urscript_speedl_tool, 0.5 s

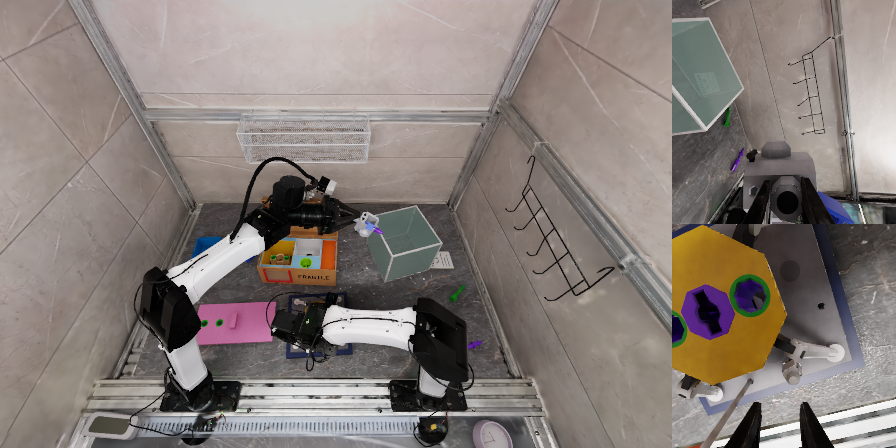R -31 810 260, 5 96 27, 95 4 -30, 27. L 51 544 485, 96 21 16, 24 -95 -20, 20. Camera 905, 1 76 65, 100 -1 0

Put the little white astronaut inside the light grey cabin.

speedl(in_tool([0.001, -0.002, -0.004, 0.01, 0.00, 0.00]), a=5) # right
rq_move(181) # right
speedl(in_tool([0.000, 0.000, 0.000, 0.00, 0.00, 0.00]), a=5) # left
rq_move(255) # left
